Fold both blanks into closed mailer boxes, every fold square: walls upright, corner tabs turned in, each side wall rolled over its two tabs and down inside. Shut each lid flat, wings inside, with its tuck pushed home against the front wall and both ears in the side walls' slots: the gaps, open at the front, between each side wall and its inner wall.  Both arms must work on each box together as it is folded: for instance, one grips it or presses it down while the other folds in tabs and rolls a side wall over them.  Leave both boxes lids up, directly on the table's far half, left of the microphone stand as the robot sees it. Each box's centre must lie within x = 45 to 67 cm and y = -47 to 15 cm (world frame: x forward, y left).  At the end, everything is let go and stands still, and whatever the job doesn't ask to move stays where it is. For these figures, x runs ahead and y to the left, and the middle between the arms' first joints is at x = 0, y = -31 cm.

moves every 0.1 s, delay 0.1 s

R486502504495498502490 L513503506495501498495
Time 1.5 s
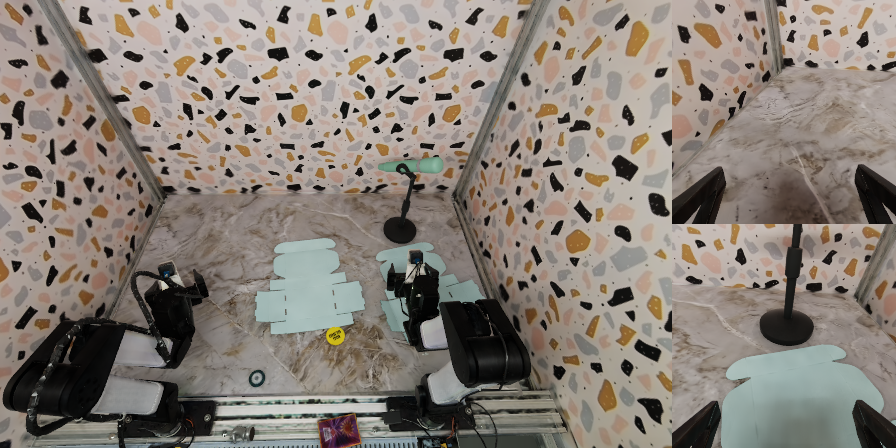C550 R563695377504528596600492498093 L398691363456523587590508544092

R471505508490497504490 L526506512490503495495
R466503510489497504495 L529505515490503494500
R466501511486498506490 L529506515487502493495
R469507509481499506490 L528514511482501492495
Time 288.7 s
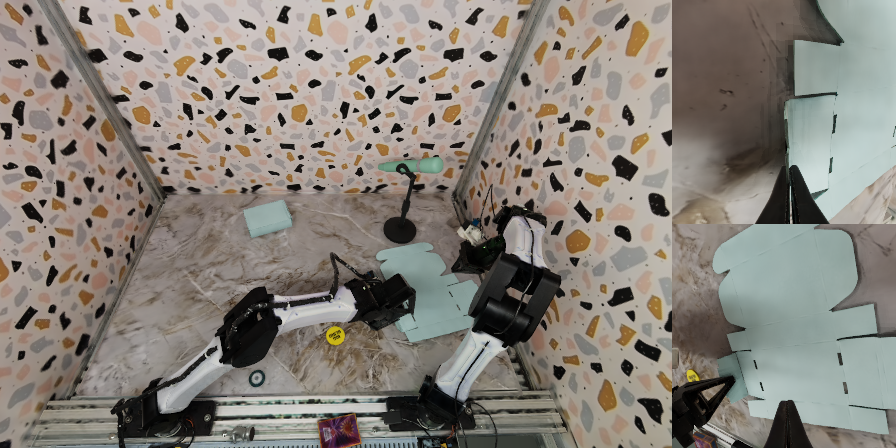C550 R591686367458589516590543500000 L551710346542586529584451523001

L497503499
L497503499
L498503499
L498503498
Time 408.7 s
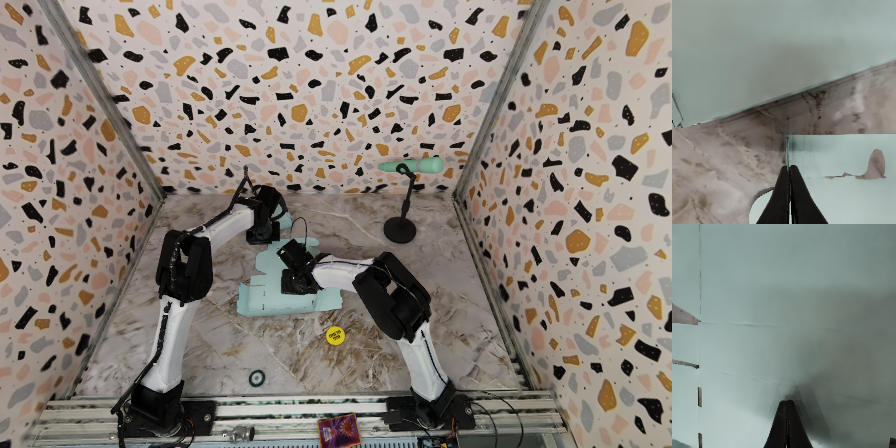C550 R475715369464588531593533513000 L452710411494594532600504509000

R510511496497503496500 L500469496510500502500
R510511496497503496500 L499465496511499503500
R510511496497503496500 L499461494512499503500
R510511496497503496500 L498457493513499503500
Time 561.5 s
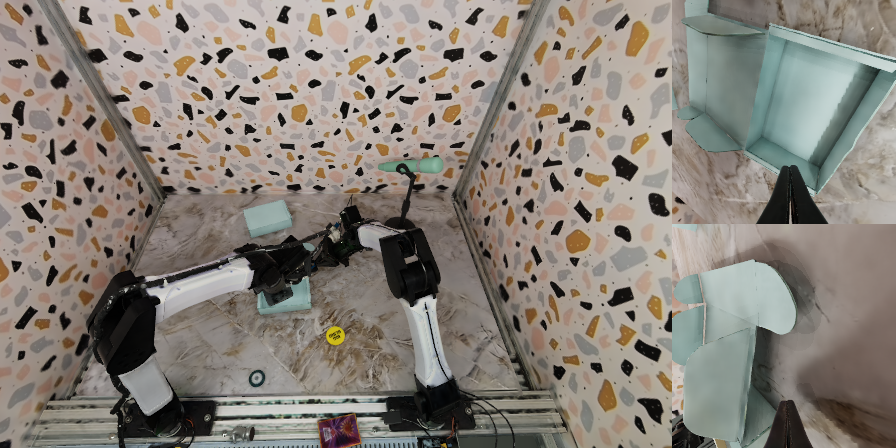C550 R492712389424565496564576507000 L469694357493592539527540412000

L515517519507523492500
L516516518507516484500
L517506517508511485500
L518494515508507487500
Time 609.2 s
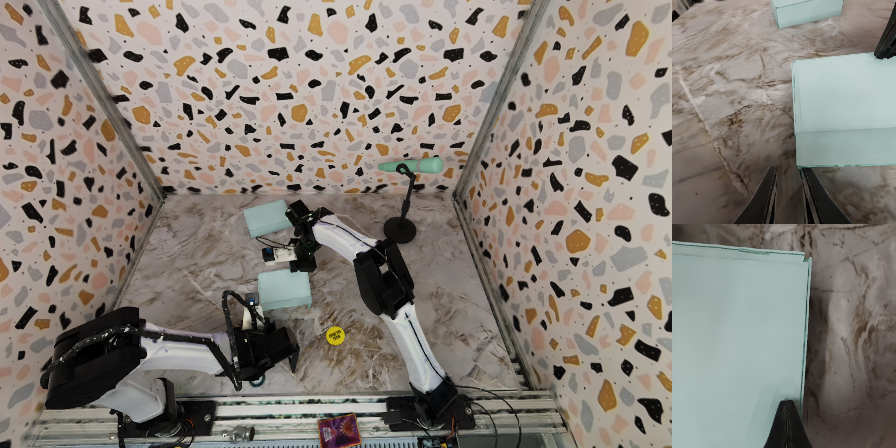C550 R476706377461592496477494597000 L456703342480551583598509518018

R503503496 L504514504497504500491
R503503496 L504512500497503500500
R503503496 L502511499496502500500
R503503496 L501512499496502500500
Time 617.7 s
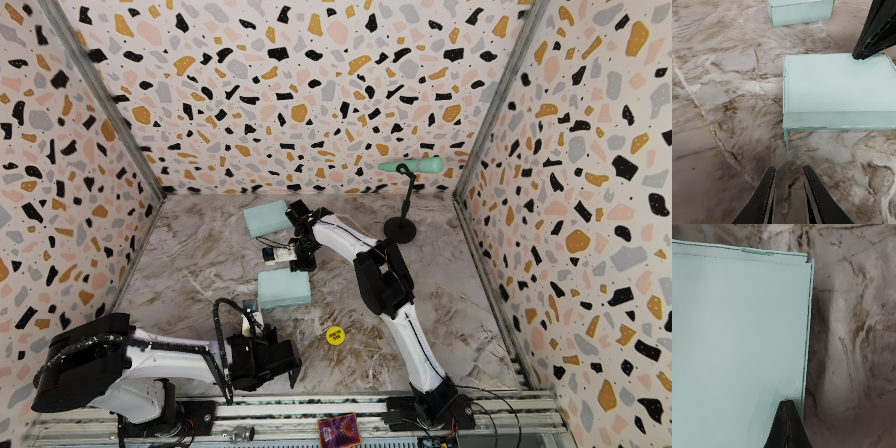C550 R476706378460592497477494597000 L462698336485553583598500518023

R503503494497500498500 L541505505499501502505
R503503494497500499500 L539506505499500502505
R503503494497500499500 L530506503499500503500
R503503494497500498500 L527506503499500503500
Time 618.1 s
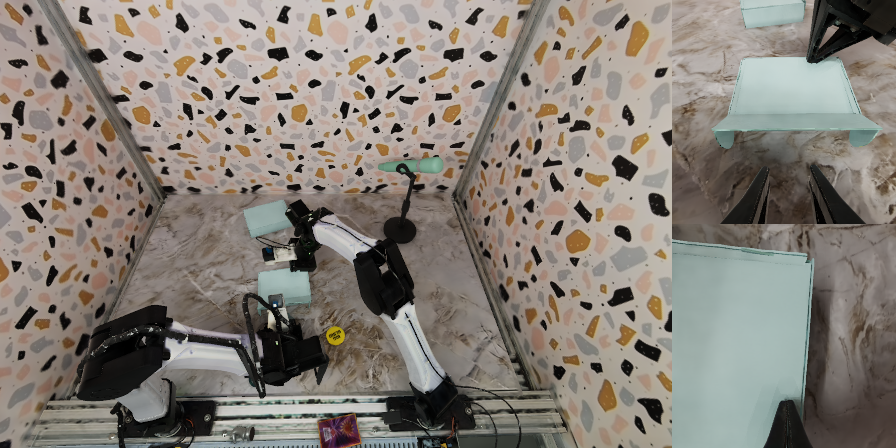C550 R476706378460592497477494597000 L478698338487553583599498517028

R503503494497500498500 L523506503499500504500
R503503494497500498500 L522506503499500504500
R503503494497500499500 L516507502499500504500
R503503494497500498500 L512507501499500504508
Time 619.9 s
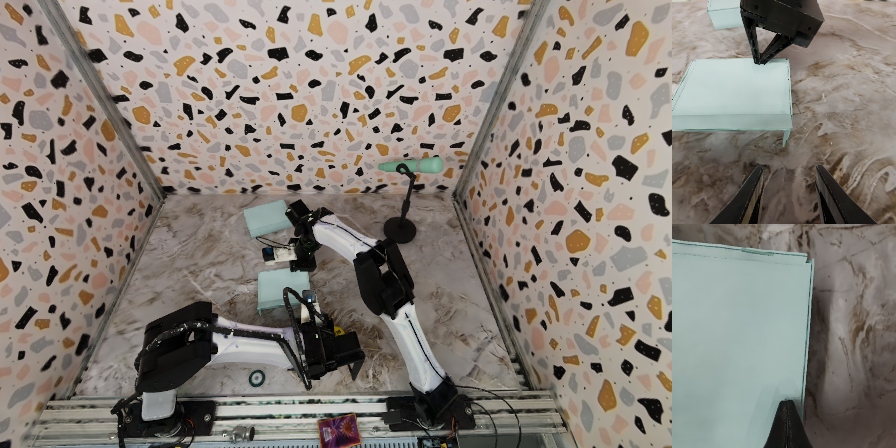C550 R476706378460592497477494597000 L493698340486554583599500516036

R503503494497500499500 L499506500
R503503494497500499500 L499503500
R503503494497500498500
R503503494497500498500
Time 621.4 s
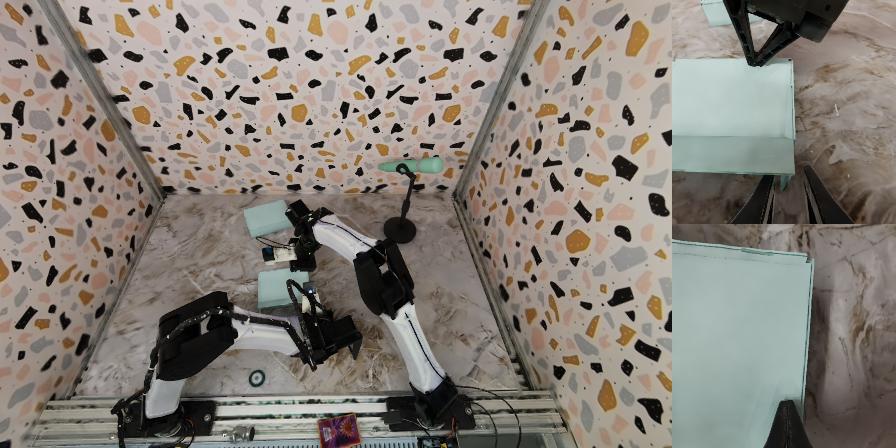C550 R476706378460592497477494597000 L492705351483553583598500520012

R503503494497500498500 L502505502499501499488
R503503494497500498500 L501505501
R503503494497500498500 L501505501
R503503494497500498500 L501505501499501499516
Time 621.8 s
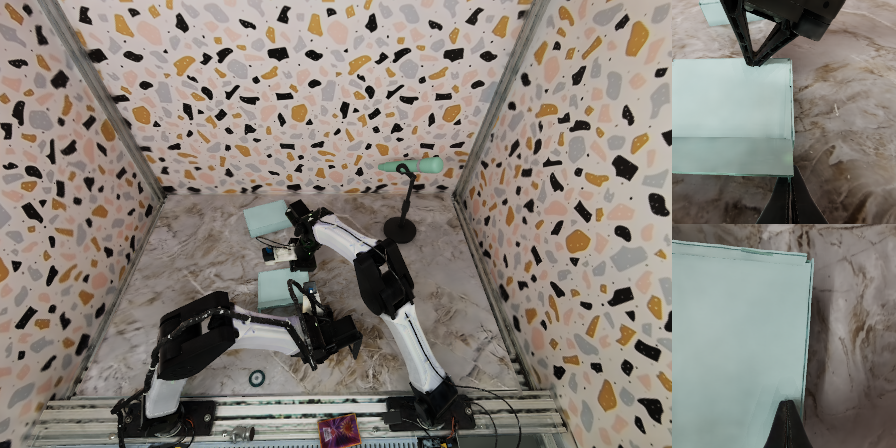C550 R476706378460592496477494597000 L492705351483553583598500519000

R503503494497500498500 L501505501499501499516
R503503494497500499500 L500505501499500499511
R503503494497500498500 L499505501
R503503494497500498500 L498504500
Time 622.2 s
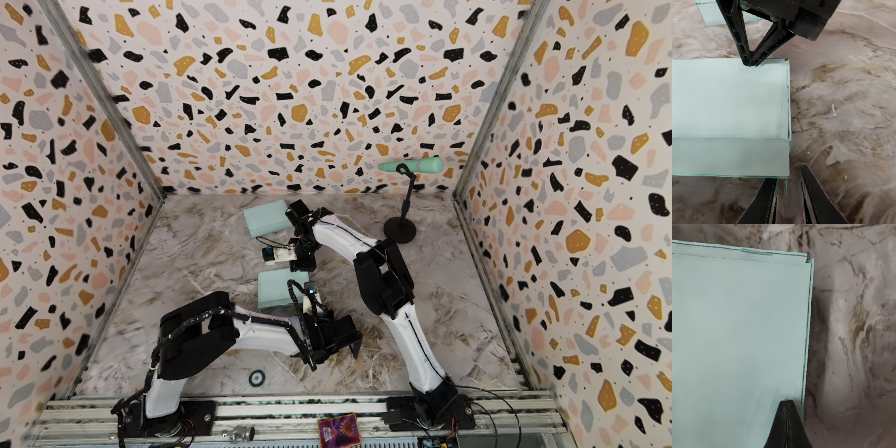C550 R476706378460592496477494597000 L493706351484552584598500519015

R503503494497500498500 L499502500
R503503494497500499500 L501494488499501500500
R503503494497500498500 L504486477499501501500
R503503494497500498500 L505480471499501502505
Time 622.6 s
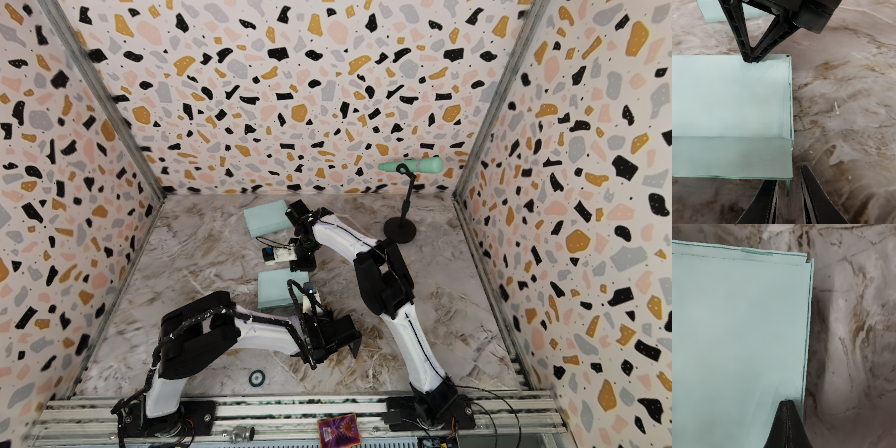C550 R476706378460592496477494597000 L492707350483554583598501519015

R503503494497500498500 L507474469
R503503494497500498500 L505475480
R503503494497500498500 L500479491
R503503494497500498500 L499482497502499498500
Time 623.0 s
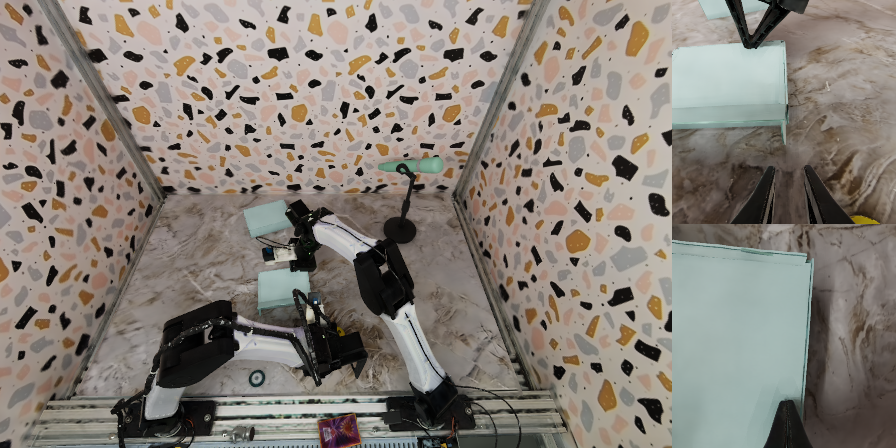C550 R476706378460592496477494597000 L494705342484555582599505517020

R503503494497500498500 L501481499502499497500
R503503494497500498500 L502481500502499496500
R503503494497500498500 L503481500502499496500
R503503494497500498500 L504483500502500496500
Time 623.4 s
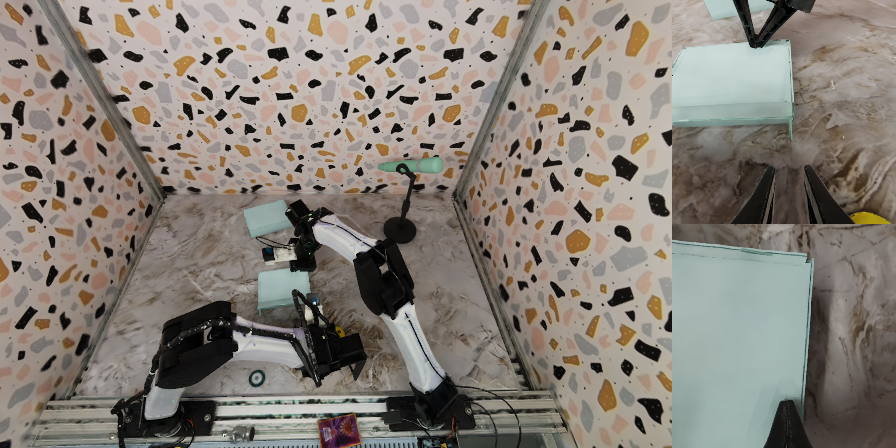C550 R476706378460592496477494597000 L493704341483555582598505517020

R503503494497500498500 L504488500502500497500
R503503494497500498500 L501495500
R503503494497500498500
R503503494497500498500
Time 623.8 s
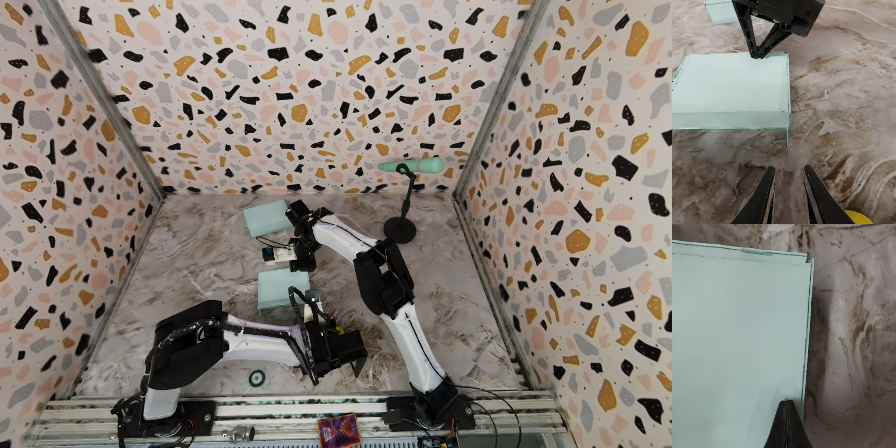C550 R476706378460592496477494597000 L494701342484555582598501518020

R503503494497500498500
R503503494497500498500
R503504494497500498500 L490489501500500501512
R503505494497500498500 L480479501498500500512
R503506494497500498500 L470469500496501500506
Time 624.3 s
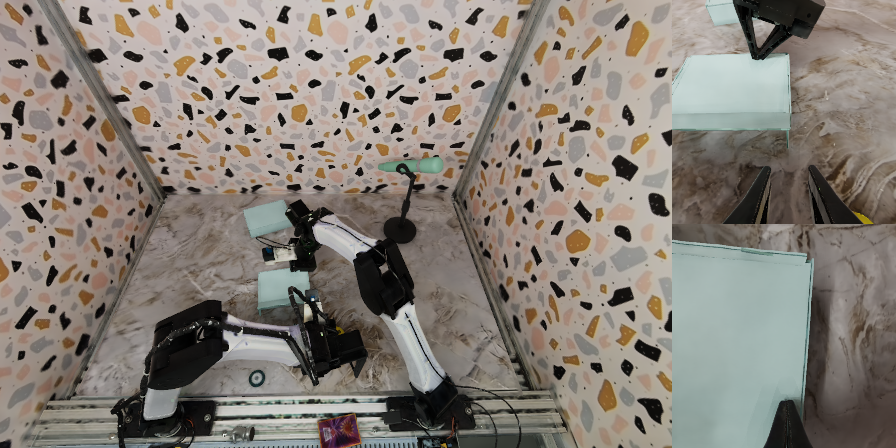C550 R476706378460592496477494597000 L493698342485554583598500518031

R503506494497500498500 L473477500496501501500
R503506494497500498500 L470484503493501502513
R503506494497500498500 L467493504490502504513
R503506494497500498500 L468499503490502505507
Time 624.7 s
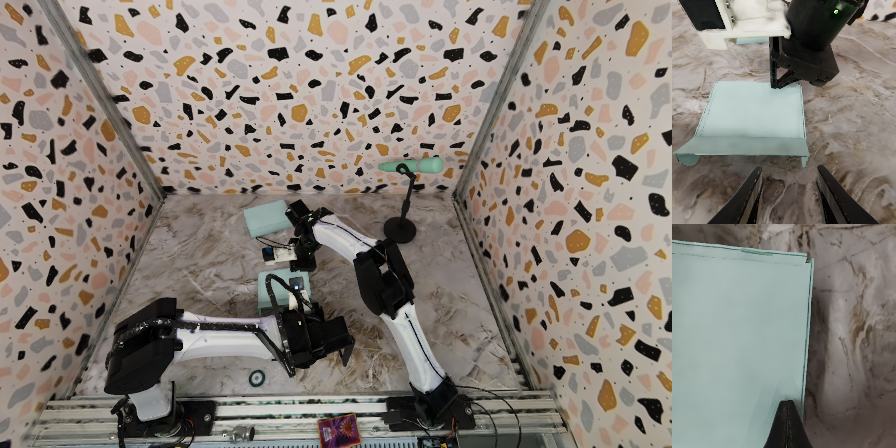C550 R476706378460592496477494597000 L484687343486555582598497519044

R503506494497500498500 L468500508490503503514
R503506494497500498500 L468506512489503502513
R503506494497500498500 L471511513489503502507
R503506494497500498500 L484525512491504501500
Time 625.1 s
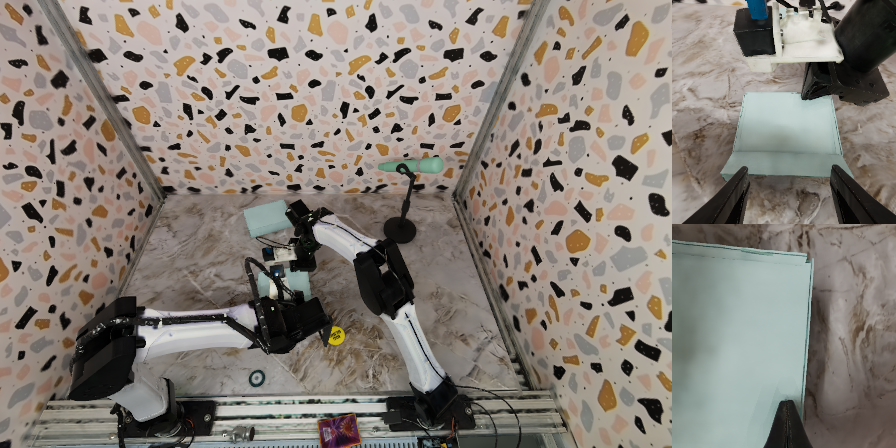C550 R476706378460592496477494597000 L471684348482560578598501522057

R503506494497500498500 L498539510493506500500
R503506494497500498500 L503540506493506500500
R503506494497500498500 L507538508495504499500
R503506494497500498500 L509534511496503497500
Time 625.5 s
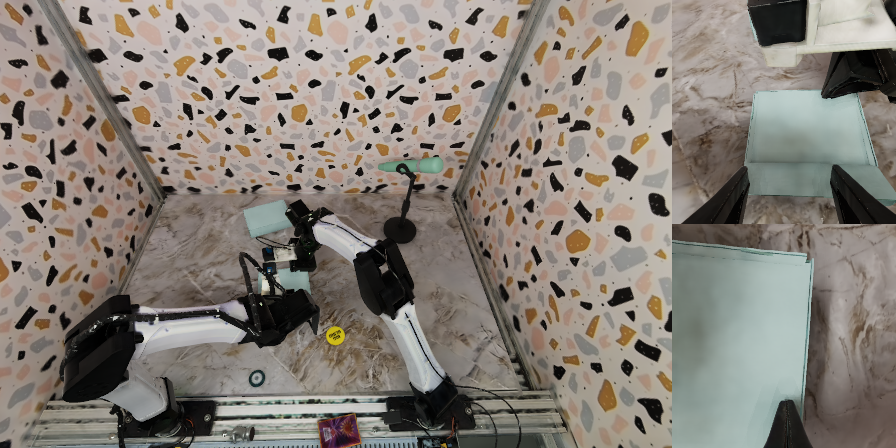C550 R476706378460592496477494597000 L469691351483562577598503519057

R503506494497500499500 L509529502496503498500
R503506494497500498500 L508522494496503498500
R503506494497500498500 L508518488497503498500
R503506494497500498500 L507519486497503499500
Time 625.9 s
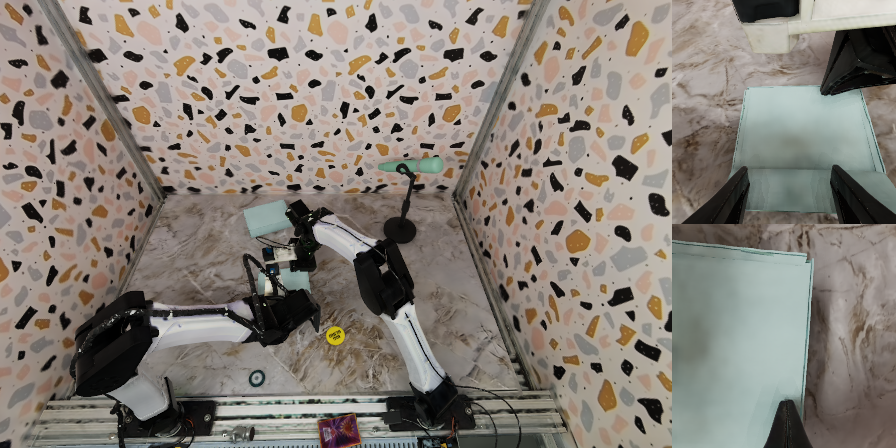C550 R476706378460592496477494597000 L470695352484562577598502519057

R503506494497500498500 L505523486499502499500
R503506494497500498500 L503525488501501500500
R503506494497500498500 L502528491504500501500
R503506494497500498500 L501527494505500501500
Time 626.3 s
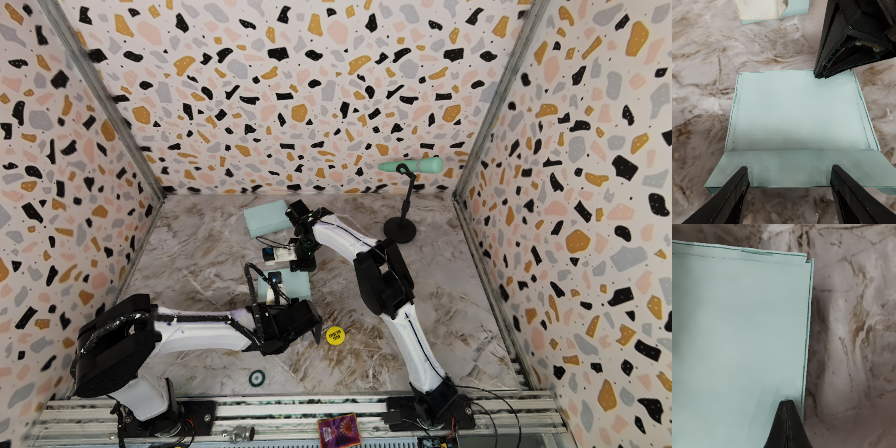C550 R476706378460592497477494597000 L472698348486561578599502516057

R503506494497500498500 L500522497504499501500
R503506493497500498500 L499519500504499500500
R503506493497500498500 L499517502504499500500
R503506493497500498500 L498519501504500501500
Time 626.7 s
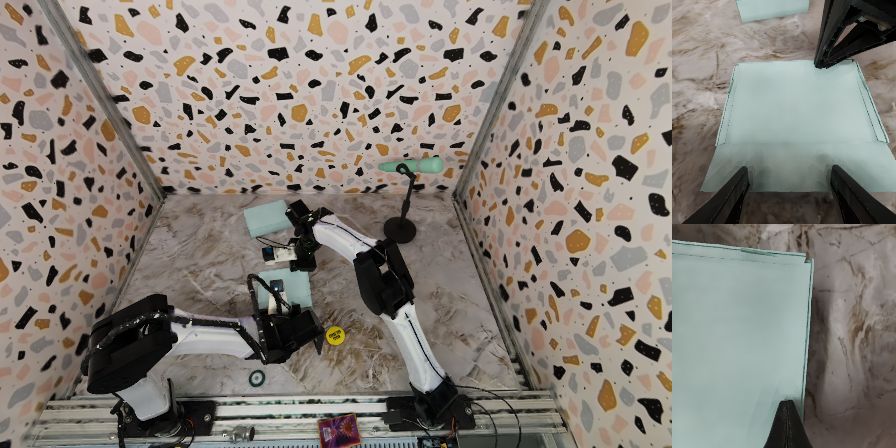C550 R476706378460592497477493597000 L472702347485557581598501517057

R503506493497500498500 L498517500
R503506493497500498500 L498517500502501502500
R503506493497500498500 L498518501502501502500
R503506493497500498500 L498520502502501502500
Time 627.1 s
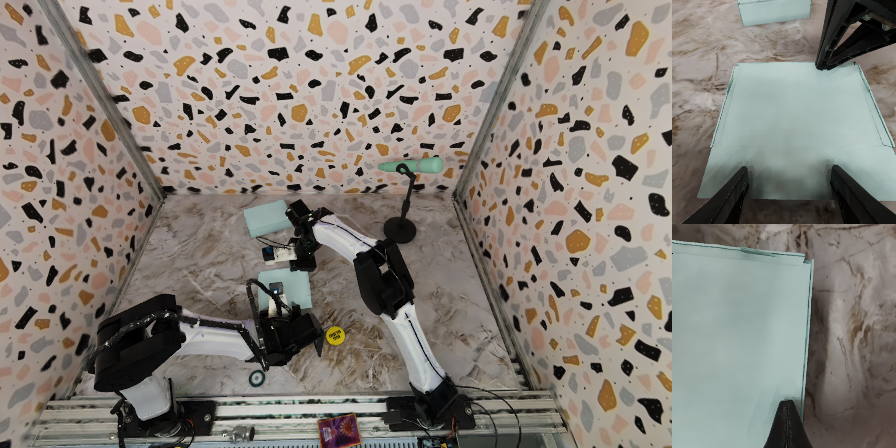C550 R476706378460592497477493597000 L472704348485554583598500518057

R503506493497500498500 L498518501
R503507493497500498500 L498515500
R503506493497500498500 L499513499
R503506493497500498500 L498513498498501502500
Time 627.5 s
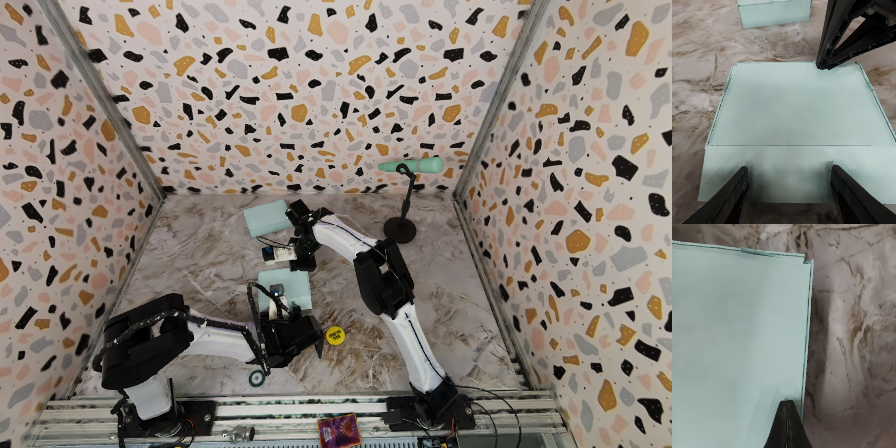C550 R476705378460592497477493597000 L472705349485552584598499518057

R503506493497500498500 L498513498498501503500
R503506493497500498500 L498512498498501502500
R503507493497500498500 L498511497497501502500
R503507493497500498500 L498507497497501501500
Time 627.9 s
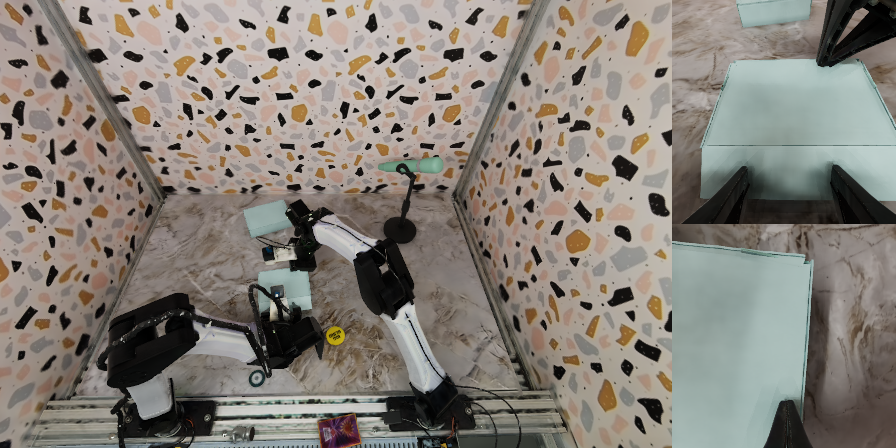C550 R476705378460592497477493597000 L471708349484552584598501518057

R504507493497500498500 L501502498
R503506493497500498500 L501502499
R503506493497500498500
R503506493497500498500
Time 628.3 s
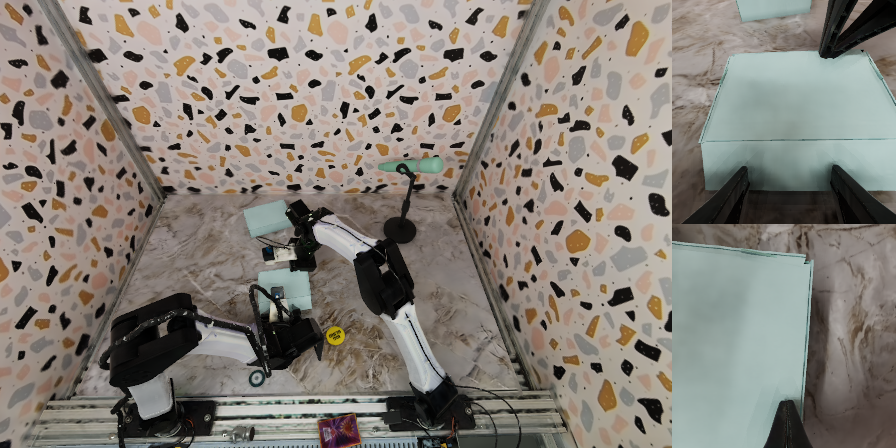C550 R476705378460592497477493597000 L472708348484553583598502517057

R503506493497500498500
R503506493497500498500
R503506493497500498500
R503506493497500498500 L499501503502500501500
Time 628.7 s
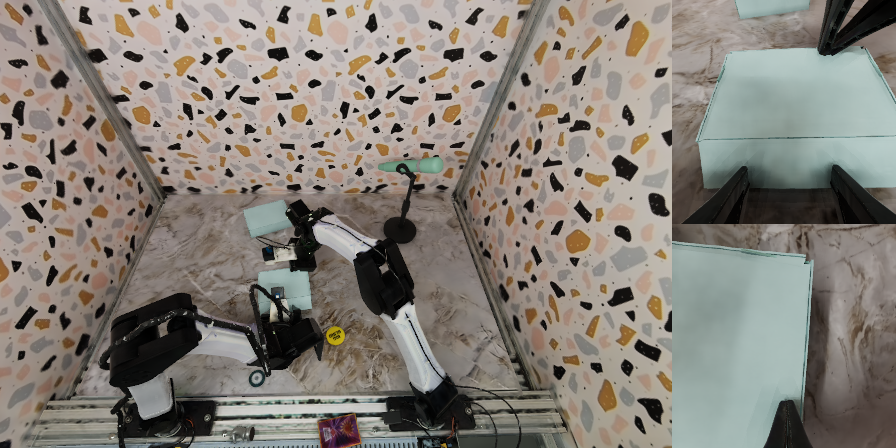C550 R476705378460592497477493597000 L472709348485554583599501517057

R503506493497500498500 L498504506504500501500
R504507493497500498500 L498504507504500501500
R503506493497500498500 L498504509504499501500
R503506494497500498500 L498501511504499500500
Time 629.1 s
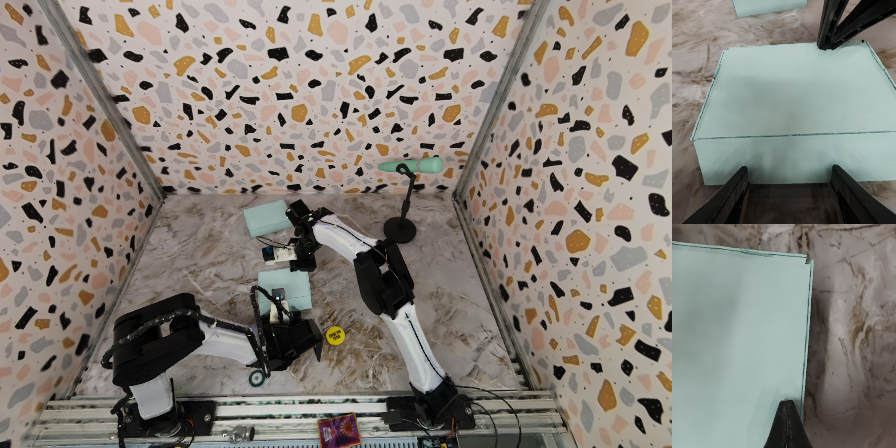C550 R476705378460592496477494597000 L471711349485553583599503515057

R503507494497500498500 L498499512504498499500
R503507494497500498500 L498498513503498499500
R503506495497500498500 L499498513503498499500
R503507495498500498500 L498498514503498498500
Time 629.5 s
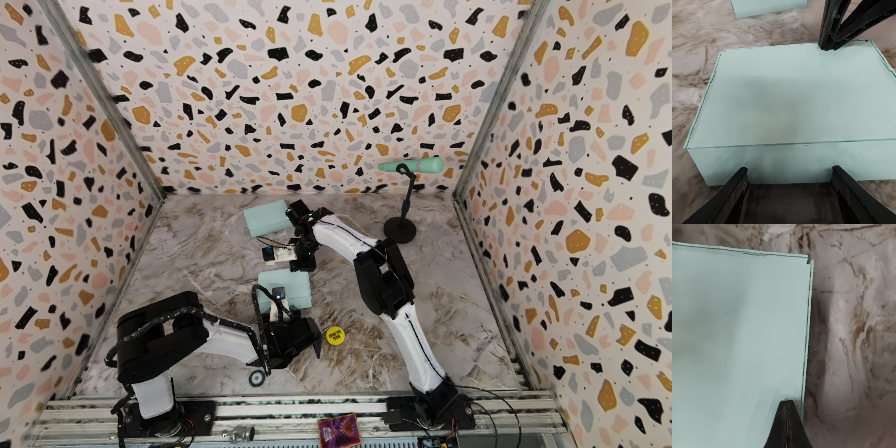C550 R476705378460592496477494597000 L471711350485552584599504515057

R503507495498500498500 L499497512503498498500
R503507495498500498500 L500497509503498498500
R503506495498500498500 L501497507503498498500
R503506495498500498500 L501497507503498498500
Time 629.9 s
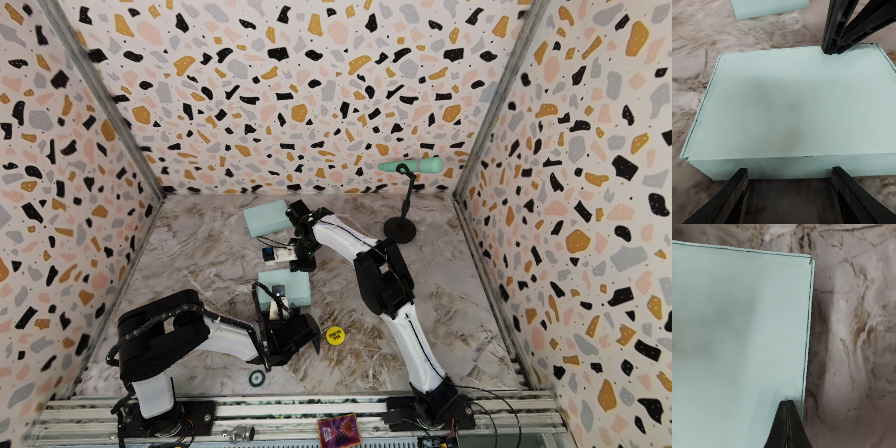C550 R476705377460591496477494597000 L470711352485552584599504515057

R503507495498500498500 L501497507503498498500
R503506495498500498500 L501496507503498497500
R503506495 L501496506503498498500
R503506496 L501496505503499498500
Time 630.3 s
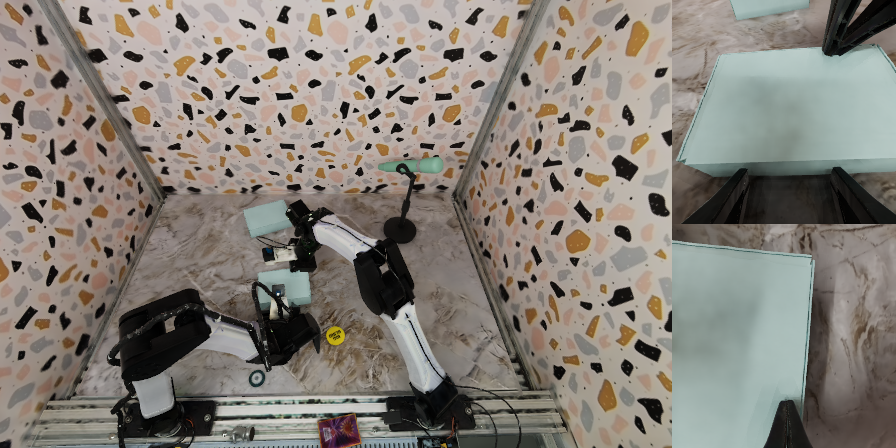C550 R476705377460591496477494597000 L470712352485552584599504516057

R503506496 L501496505502499498500
R503506496 L501496504502499498500
R503506496 L501496504502499498500
R503507495498500498500 L501496503502499498500
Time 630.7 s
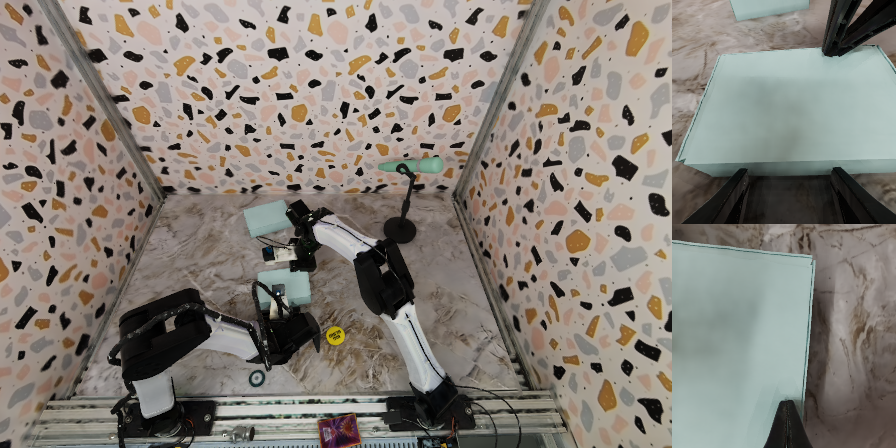C550 R476705378460591496477494597000 L470711353485552584599504516057

R504507495498500498500 L501497503
R504506494497500497500 L501497502
R504507493497500497500 L501497501
R504507493497500497500 L501498501
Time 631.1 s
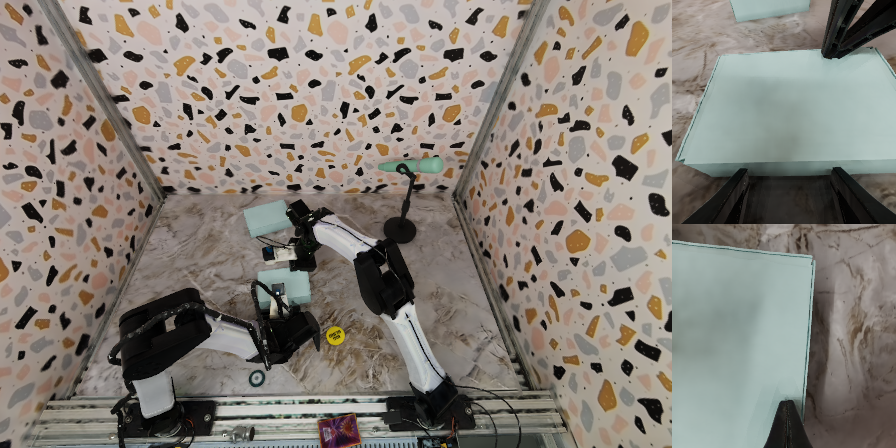C550 R476705378459591497477493597000 L471711353485552584599503516057

R504507493497500497500 L501498501
R504507493497500497500 L500498501
R504507493497500497500 L500498500
R504507493497500497500
R504507493497500497500
R504506493497500497500
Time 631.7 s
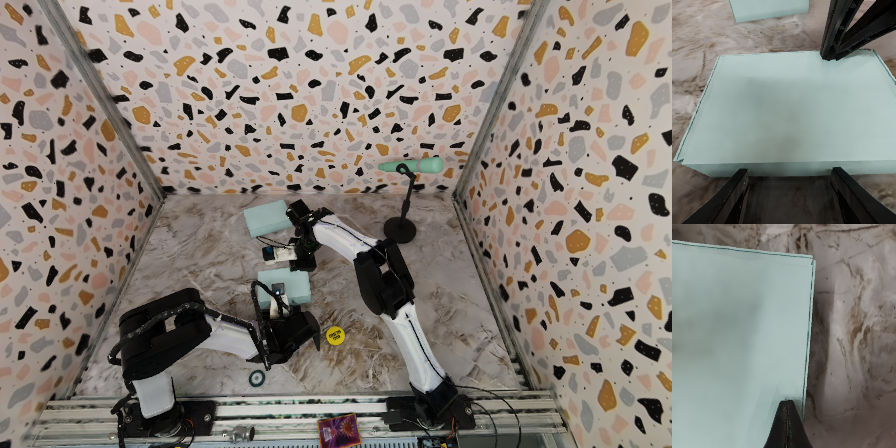C550 R476705378459591497477493597000 L471711353485551585599502516058

R504507493497500497500 L499498502
R504506493497500497500 L499498503
R504506493497500497500 L499498503
R504507493497500497500 L499499503
R504507493497500497500 L499499503
R504506492497500497500 L499499503
R504507492497500497500 L499499502
R505507491496500497500
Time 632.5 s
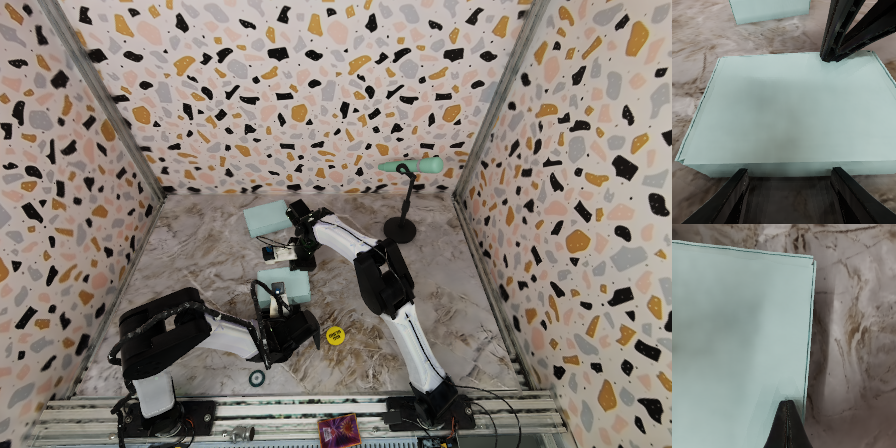C550 R476705379459591498477492597000 L471711354485551585599502516057

R505507491496500497500
R505507490496500497500
R505507490496500497500
R505507490496500497500
R505507490496500497500
R505507490496500497500
R505507490496500497500
R505506490496500497500
R505507491496500497500
R505492491496500497500
R505477492496500497500
R505473492496500497500
R510460492497500498500
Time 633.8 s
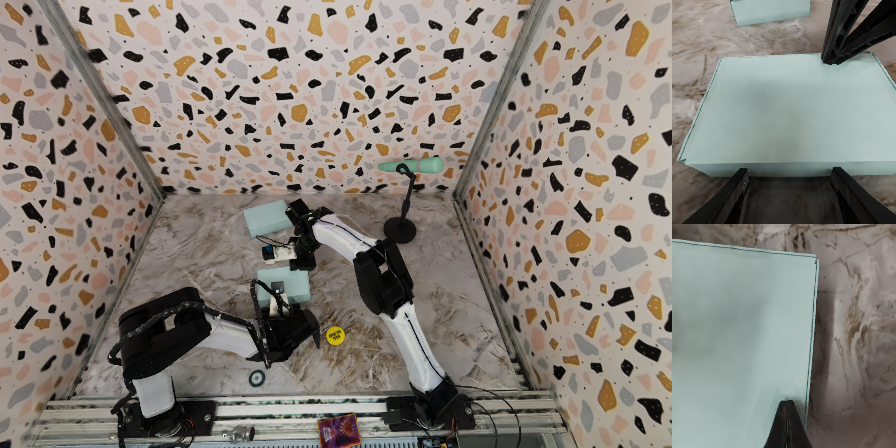C550 R477705378462592495477496597000 L470710355484550585598501517058

R514446494499501500500 L501502497
R510445497501501503500 L502503496
R517443498504503505500 L502503496
R529444499505505505500 L502503496
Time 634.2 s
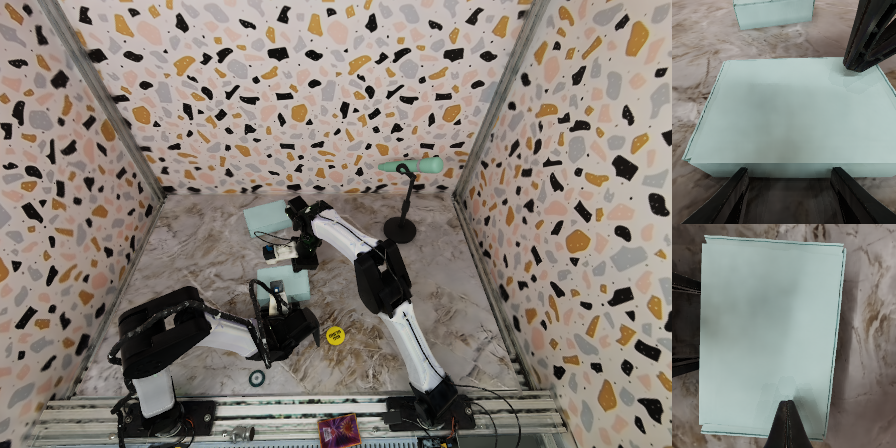C550 R480702375467594489477503597000 L470710355484549586598501518058

R539437499506507506500 L501503496
R527435504508506508500 L501503497
R513441505509503509500 L501503498
R515448502509503508500 L502502498
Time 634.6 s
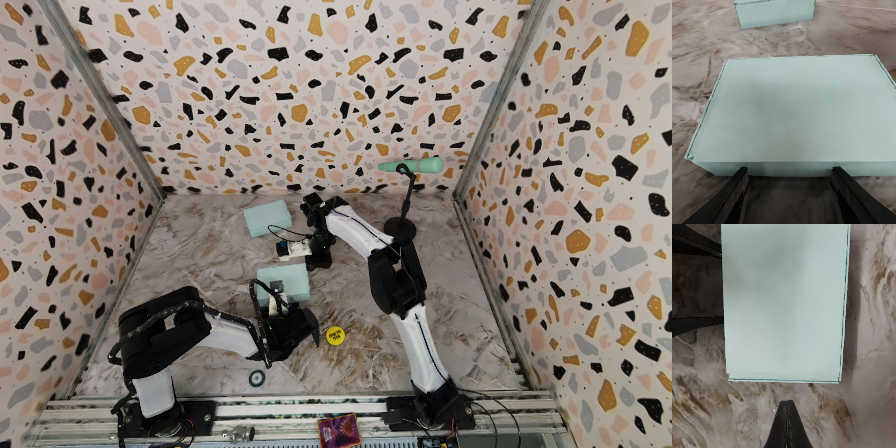C550 R491696375467594491484504599000 L470710355483550585598502518058

R526452497507505507500 L502502498
R530449497508506507500 L502502499
R534442503510508508500 L501501507
R536442503511508508500 L499500515498501499500
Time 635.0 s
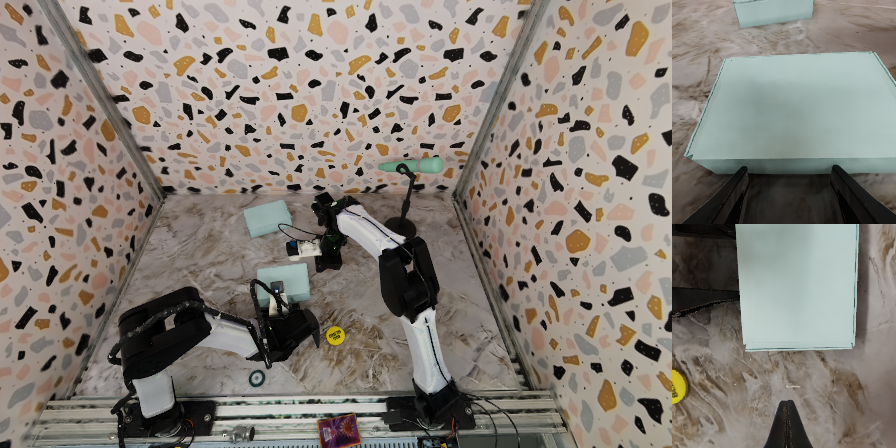C550 R500694372468594490489506599000 L470710355484550585598502517058

R531448501511506508500 L499498518
R533453498510507507514 L498498522
R534455495510508507510 L499498522498501500500
R532457494510508506506 L500499520
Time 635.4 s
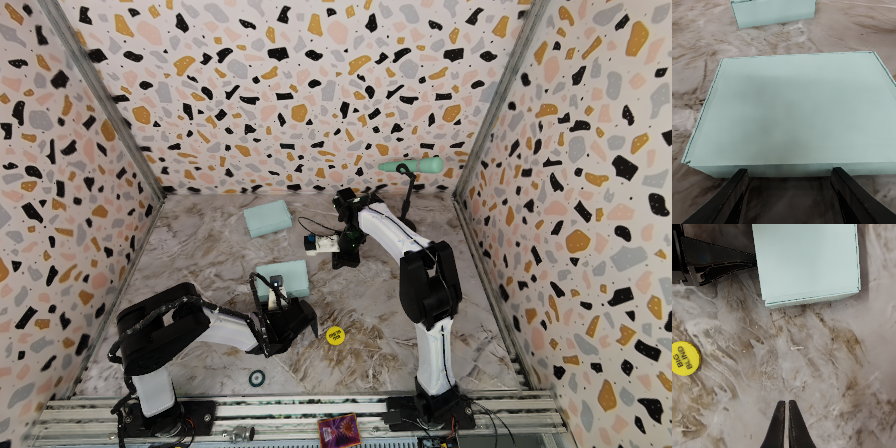C550 R512690370467594493497506600012 L469710360484552584598502518058

R534458493511509506513 L499500522498502500500
R535460492511510506515 L498503524497502500500
R535464491511510506508 L498505525497502500500
R536467492511512505516 L499504528497502500500
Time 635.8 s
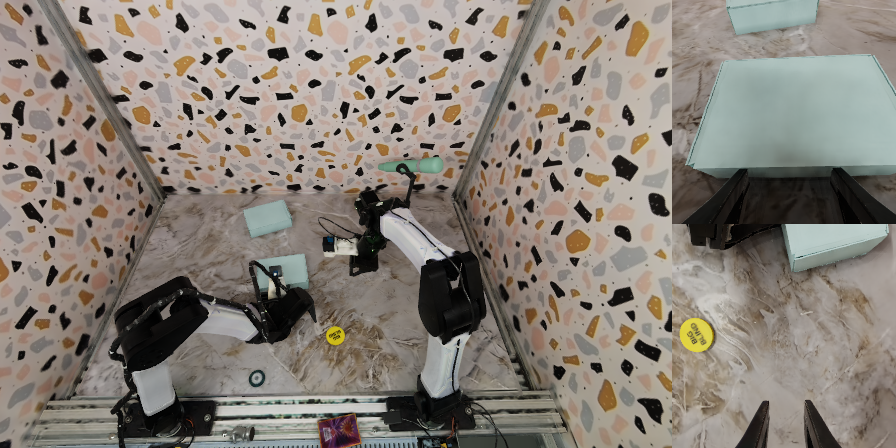C550 R524687365466594497508506600024 L468709367484554582598502518058

R536469492512512505516 L499504529497502500500
R527470496511510505508 L500503523498502500500
R514478501511506505500 L499503525498502499500
R503486506511503504500 L498504528497503499500
